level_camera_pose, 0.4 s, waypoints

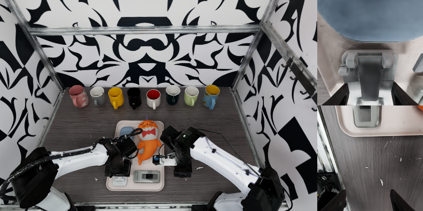R 93 765 273, 1 100 0, 1 0 100, 68. L -179 875 286, 0 100 0, 100 0 -1, 65. Camera 897, 0 78 62, 100 0 0
R523691318501600500501500600068 L455719322500600500600500499065

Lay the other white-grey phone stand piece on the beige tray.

R523691318501600500501500600069 L455719322500600500600500499078
